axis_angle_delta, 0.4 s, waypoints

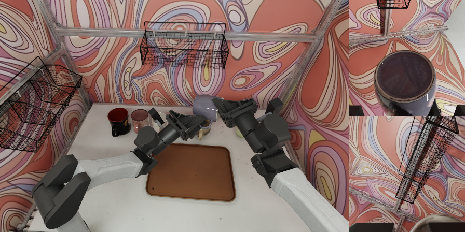R 366 -113 391, 89 42 19, 31 -24 -92, 5. L 333 -78 332, 59 -73 35, -29 21 93, 32. Camera -85 -11 790, 69 5 -72, 6 -100 -1

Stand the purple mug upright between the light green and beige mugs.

right position: 0.1 -0.1 0.3; rotation: 0.46 -0.88 0.13 0.8; gripper: 0.0
left position: -1.6 3.0 -1.3; rotation: -0.90 0.43 0.00 0.3; gripper: 3.1
